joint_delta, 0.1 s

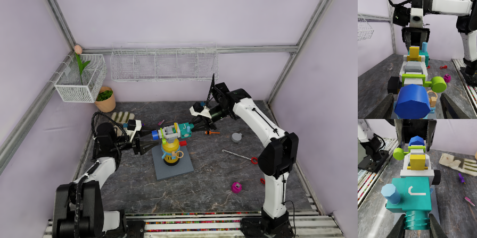R joints 23 118 118 -74 -57 -73, 348 -4 265, -19 84 -51, 97 23 2, 33. L joints 4 78 37 33 80 6, 301 160 261, 23 -97 -2, -97 -23 4, 62. Camera -110 67 878, 63 -2 -77, -2 -100 0

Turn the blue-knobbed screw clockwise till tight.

R504501497509495501467 L500493485515478104501
